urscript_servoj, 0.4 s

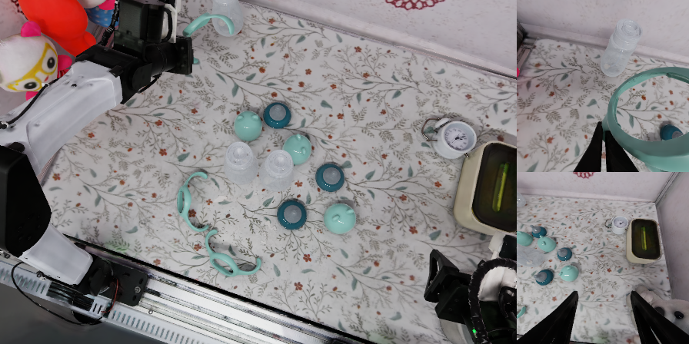R joints -5 46 52 -54 -7 -7, 236 -302 231, 69 7 -72, 10 -100 0, 71. L joints -2 109 77 -16 1 -11, 508 284 131, 69 -4 -73, 9 -99 14, 6. Camera 156 7 762, 22 6 -97, 31 -95 1
servoj([-0.0852, 0.8001, 0.9100, -0.9384, -0.1280, -0.1228]) # right
rq_move(61) # right
servoj([-0.0337, 1.9009, 1.3453, -0.2734, 0.0213, -0.1946]) # left
rq_move(239) # left

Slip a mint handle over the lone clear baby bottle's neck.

rq_move(59) # right
servoj([0.0119, 2.0650, 1.4063, 0.2876, 0.0643, 0.4771]) # left
rq_move(255) # left
